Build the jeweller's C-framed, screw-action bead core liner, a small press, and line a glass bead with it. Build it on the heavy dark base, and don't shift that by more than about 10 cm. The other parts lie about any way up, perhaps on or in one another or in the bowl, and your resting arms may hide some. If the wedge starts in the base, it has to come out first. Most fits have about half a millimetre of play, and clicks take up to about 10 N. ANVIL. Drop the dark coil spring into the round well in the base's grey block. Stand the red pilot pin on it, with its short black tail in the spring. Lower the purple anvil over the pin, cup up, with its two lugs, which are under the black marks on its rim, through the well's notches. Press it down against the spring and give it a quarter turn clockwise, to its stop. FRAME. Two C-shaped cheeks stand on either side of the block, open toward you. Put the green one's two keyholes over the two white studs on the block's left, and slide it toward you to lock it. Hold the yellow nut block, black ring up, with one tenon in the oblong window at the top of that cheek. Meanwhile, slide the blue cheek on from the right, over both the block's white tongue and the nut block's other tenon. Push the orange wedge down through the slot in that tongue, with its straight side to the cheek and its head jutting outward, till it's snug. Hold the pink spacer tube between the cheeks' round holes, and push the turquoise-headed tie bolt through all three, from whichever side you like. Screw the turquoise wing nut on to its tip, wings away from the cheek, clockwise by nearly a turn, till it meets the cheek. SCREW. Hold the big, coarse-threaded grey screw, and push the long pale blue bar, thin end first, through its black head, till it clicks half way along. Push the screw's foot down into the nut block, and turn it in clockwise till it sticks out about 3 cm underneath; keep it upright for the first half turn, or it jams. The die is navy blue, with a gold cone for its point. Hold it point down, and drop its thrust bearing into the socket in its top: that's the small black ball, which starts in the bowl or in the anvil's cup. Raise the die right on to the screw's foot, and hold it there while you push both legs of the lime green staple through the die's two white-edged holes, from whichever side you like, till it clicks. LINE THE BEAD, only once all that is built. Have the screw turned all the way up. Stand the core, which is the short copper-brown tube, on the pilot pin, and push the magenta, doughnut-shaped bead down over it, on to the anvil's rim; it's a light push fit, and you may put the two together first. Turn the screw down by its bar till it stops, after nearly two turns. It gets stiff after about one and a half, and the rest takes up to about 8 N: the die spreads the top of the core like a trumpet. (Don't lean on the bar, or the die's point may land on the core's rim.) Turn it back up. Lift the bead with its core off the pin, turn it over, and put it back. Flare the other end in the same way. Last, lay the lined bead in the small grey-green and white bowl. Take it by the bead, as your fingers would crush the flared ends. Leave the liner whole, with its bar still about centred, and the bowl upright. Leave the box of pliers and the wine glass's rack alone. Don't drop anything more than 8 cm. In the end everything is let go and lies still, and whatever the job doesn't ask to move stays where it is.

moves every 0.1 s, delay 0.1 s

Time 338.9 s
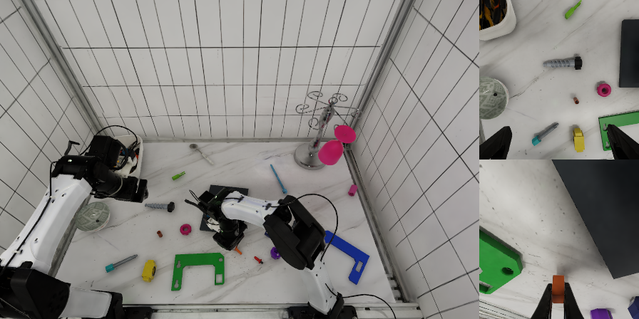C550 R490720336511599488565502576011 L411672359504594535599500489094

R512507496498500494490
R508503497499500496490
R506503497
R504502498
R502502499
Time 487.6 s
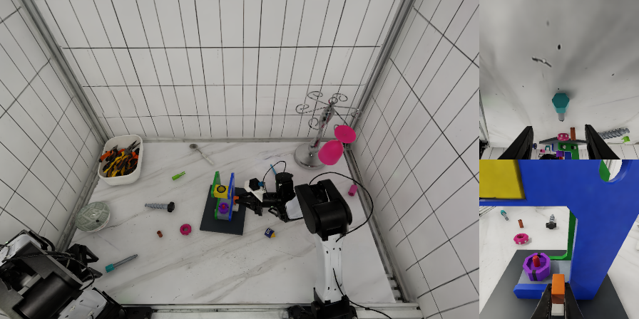C550 R491710377402518513513502599011 L382714317538591520451502587050

R499503498
R499502499
hold
hold
hold
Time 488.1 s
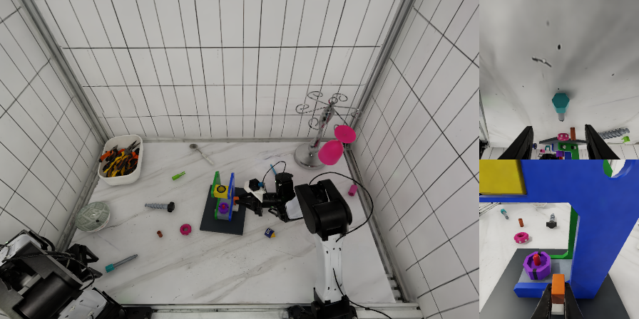C550 R492710377403519512513502599011 L382714317538591520451502587050

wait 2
R499501499
R498501498
R498501499
R499501499
R499501499
R499501499
R498501499
R499501499
R499501498
R499501498
R499501498
R500501498
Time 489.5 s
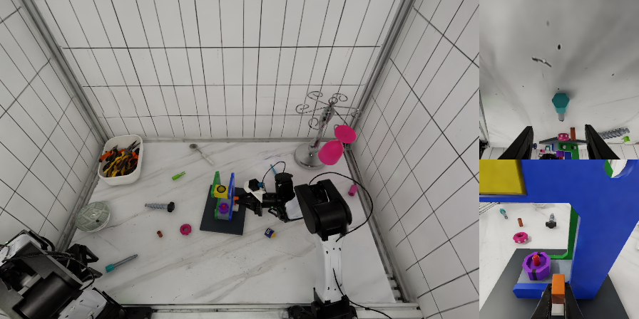C550 R491710377403519513513501599011 L382714317538591520451502587050

hold
hold
hold
R500501499498500499490
R500502499
R500501499
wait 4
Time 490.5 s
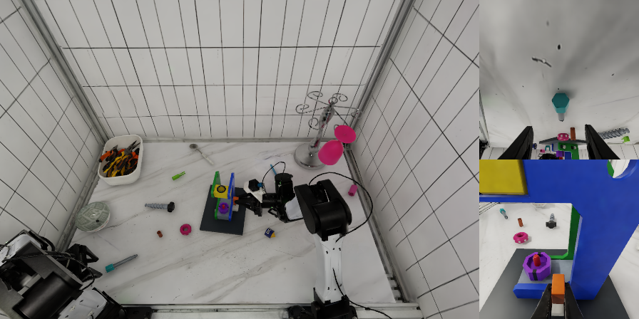C550 R491710377403519513513501599011 L382714317538591520451502587050

hold
R500498500
R500497499
R500496500
R500496500
R500496500
R500496500
R500496500
R500497499
R500497499
R500497500
R500497499
R500497500
R500497499
R500497500
R500497499
R500497499
R499497499
R499498499
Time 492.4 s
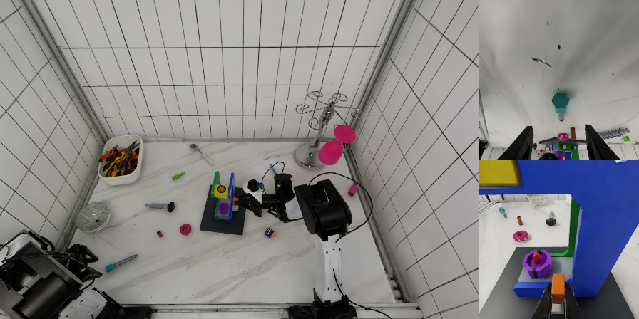C550 R491711377403521513514503599011 L382714317538591520451502587050

hold
hold
hold
hold
hold
hold
